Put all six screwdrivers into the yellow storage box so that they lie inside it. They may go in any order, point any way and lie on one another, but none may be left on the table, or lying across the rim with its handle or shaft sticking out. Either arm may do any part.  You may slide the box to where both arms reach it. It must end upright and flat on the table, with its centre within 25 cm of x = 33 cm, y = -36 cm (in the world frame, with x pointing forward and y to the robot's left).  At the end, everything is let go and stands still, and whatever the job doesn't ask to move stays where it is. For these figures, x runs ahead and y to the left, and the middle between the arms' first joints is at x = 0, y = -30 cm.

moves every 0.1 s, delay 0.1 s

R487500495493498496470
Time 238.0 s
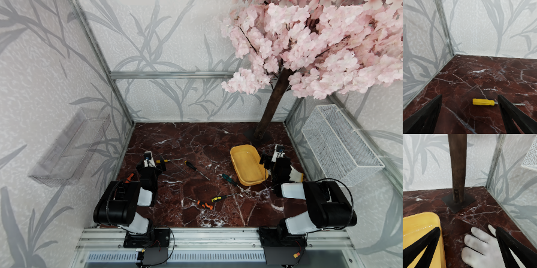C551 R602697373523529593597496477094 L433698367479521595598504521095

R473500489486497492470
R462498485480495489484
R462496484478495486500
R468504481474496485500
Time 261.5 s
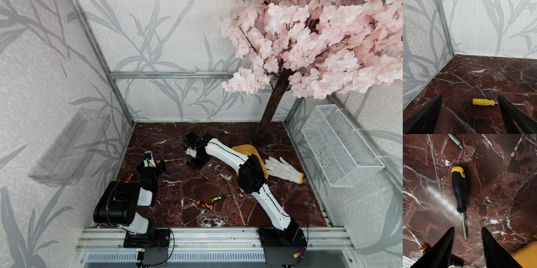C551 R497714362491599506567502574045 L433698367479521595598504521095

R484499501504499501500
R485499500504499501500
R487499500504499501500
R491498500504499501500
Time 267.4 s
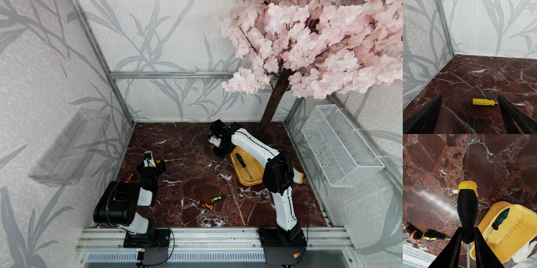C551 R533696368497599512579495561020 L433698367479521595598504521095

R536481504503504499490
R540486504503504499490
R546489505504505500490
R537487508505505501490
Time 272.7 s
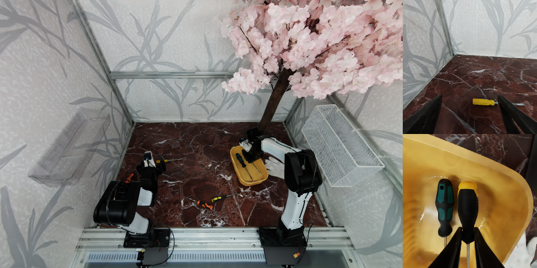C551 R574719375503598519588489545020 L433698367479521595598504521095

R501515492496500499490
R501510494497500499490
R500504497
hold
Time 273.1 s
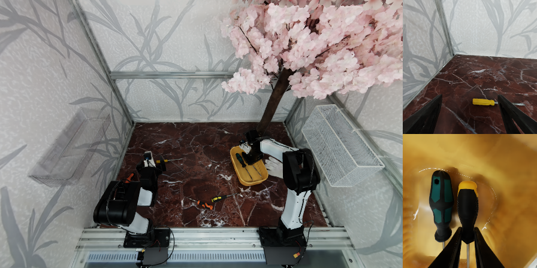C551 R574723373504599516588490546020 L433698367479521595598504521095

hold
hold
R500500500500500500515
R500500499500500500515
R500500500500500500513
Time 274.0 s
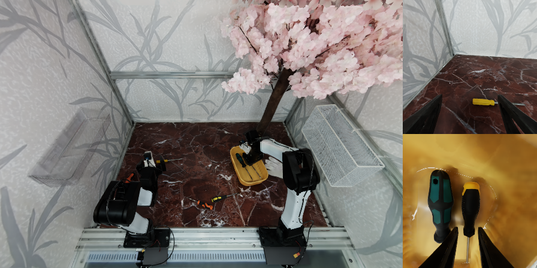C551 R574723373504599516588489546033 L433698367479521595598504521095

R492470492499492500500
R486456486498485500500
R479442483499478500500
R471440478499473501500
R468446470498471501500
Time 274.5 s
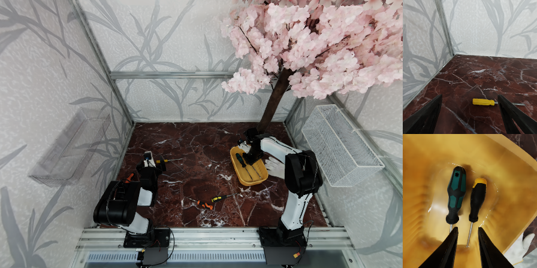C551 R570711369503599515580488559033 L433698367479521595598504521095

R467462463495472501500
R466473460494473501500
R472480467495479502500
R472484468497480503500
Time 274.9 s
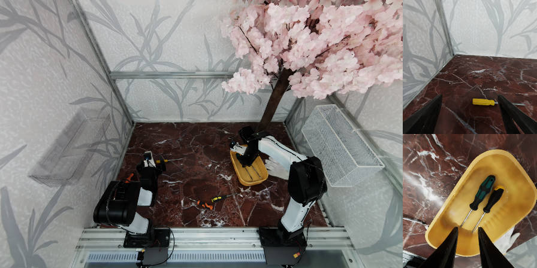C551 R560704360501599511561491579033 L433698367479521595598504521095

R471487466497479503500
R473490468497481503500
R471494466497480504500
R471497465497480504500
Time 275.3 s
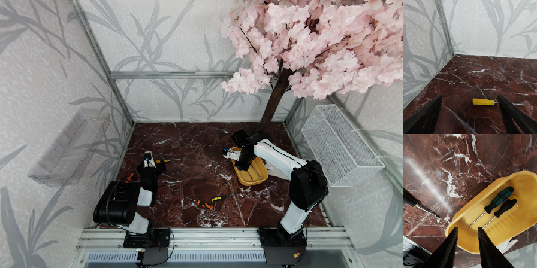C551 R552702352499600509545493589033 L433698367479521595598504521095

R474497468497482504500
R470498469498481505500
R469500469499480505500
R472500472499482505500
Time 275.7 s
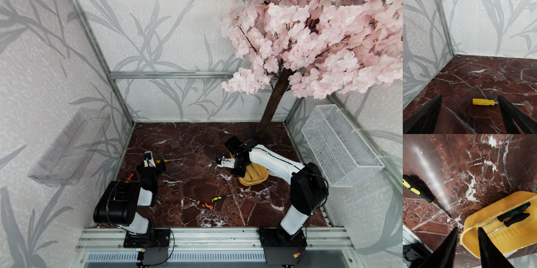C551 R544705342497600505528496596033 L433698367479521595598504521095

R470502471499480506500
R469503472499480507500
R473503474499482506500
R471504473499481507500
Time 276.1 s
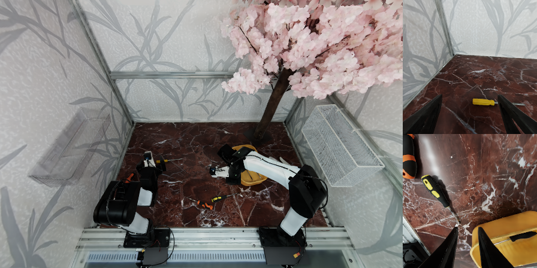C551 R536708334495600503509498600033 L433698367479521595598504521095

R471504474500482507500
R472505474499482507500
R478501481499487506500
R481500485499489506500
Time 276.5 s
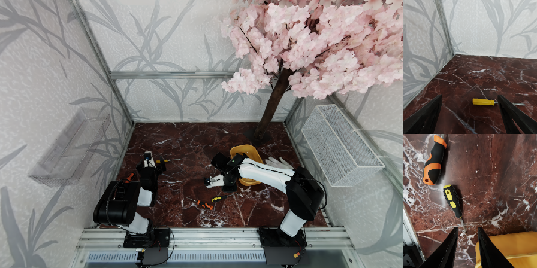C551 R529711327492600502492498600033 L433698367479521595598504521095

R484501486499490505500
R484502484498490504500
R485502484498491504500
R487502486498492504500
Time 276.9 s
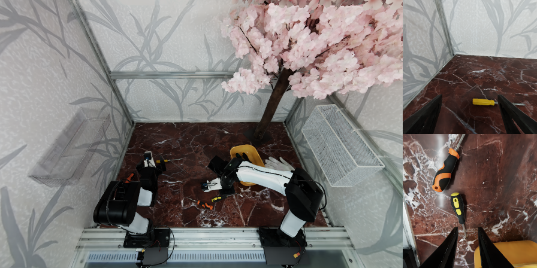C551 R525711324489599502485496599033 L433698367479521595598504521095

R489503487497493503500
R490503487497493503500
R489503487497493503500
R490504486497493502500
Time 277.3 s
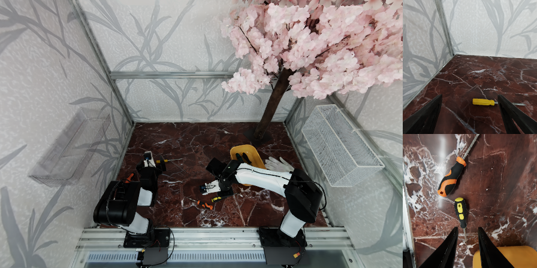C551 R523712323487599502480495598033 L433698367479521595598504521095

R492504488497494501500
R494504490496496501500
R496503492496497501500
R497502492496498501500
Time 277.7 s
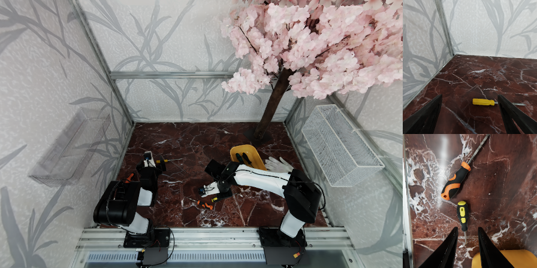C551 R522713321487599501477496597033 L433698367479521595598504521095

R497501493497498501500
R497501493497498501500
R497501494497498501500
R498501495
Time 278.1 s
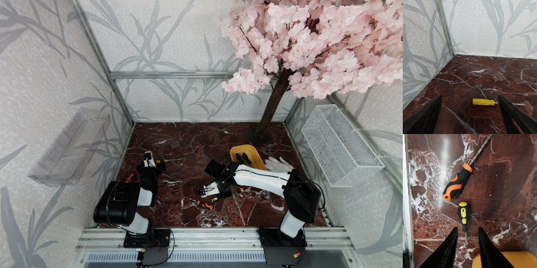C551 R521713320486599500476497597033 L433698367479521595598504521095

R499501497
R500500498
hold
hold
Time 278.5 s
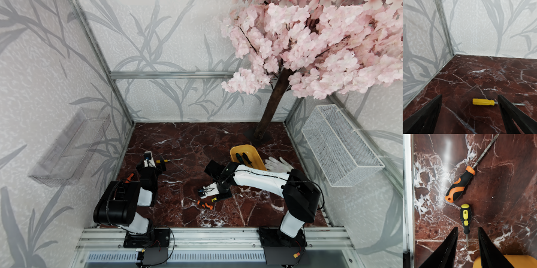C551 R521713320486599498475498597033 L433698367479521595598504521095

hold
hold
R501510498500500500526
R500518497500500500526
R499522496500499500514
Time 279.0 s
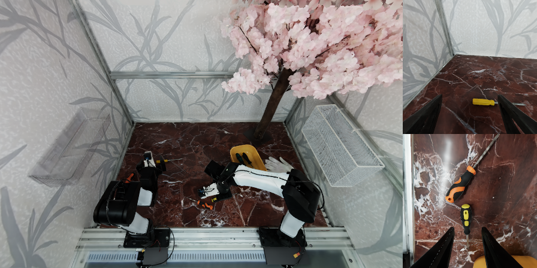C551 R522715319486599498475499597058 L433698367479521595598504521095

R497516499
R495511501
R494509502501500503500
R495511501
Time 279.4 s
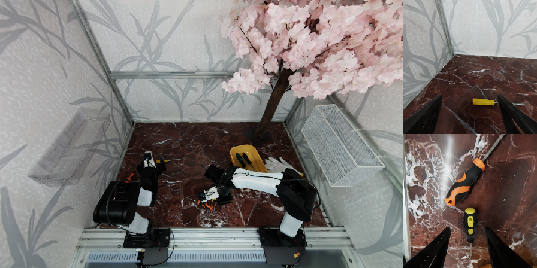C551 R522720318487599497474500597059 L433698367479521595598504521095

R496511501
R496510500
R496509500
R496509500
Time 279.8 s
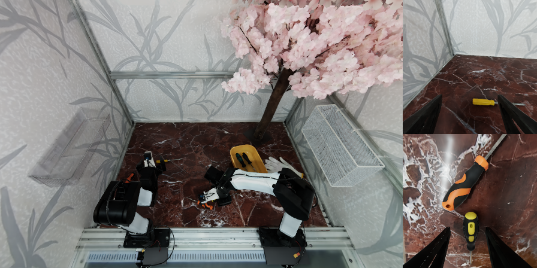C551 R522723317487599496473500596059 L433698367479521595598504521095

R497507501
R497505502
R497502502
R497501502
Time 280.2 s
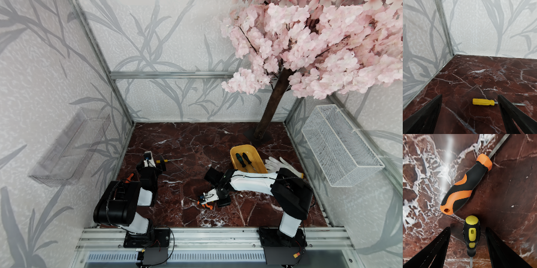C551 R521725317486599497473499596059 L433698367479521595598504521095

R498501501
R498501501
hold
hold
